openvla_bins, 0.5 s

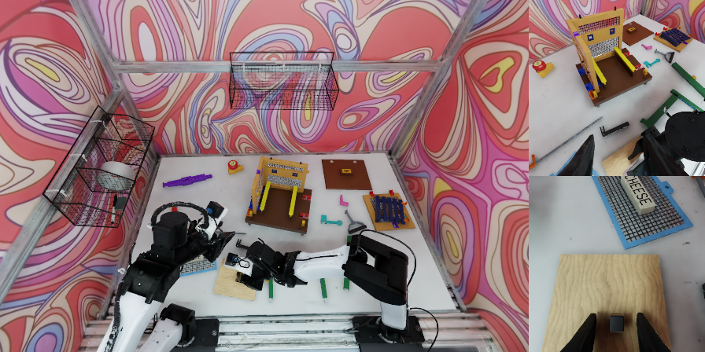R -82 331 855, -69 35 63, 18 -76 62, 37. L -109 151 710, 56 -18 81, 76 49 -42, 42. Camera 905, -1 -63 -77

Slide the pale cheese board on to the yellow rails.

128 125 125 128 128 128 0 128 128 128 128 128 128 120
